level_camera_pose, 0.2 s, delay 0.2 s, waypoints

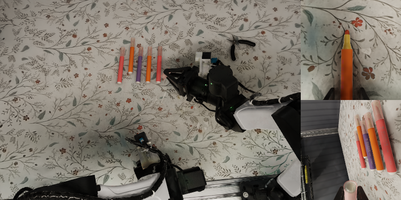R 50 757 315, -79 31 52, 22 95 -22, 14. L -10 833 74, -21 85 48, 92 0 39, 33. Camera 849, -1 96 30, 100 1 0
R513689329421531552522595478014 L497708268479585548592500539033

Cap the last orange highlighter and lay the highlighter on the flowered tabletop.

R512686330420526553520596482000 L497708268479586547592501539035
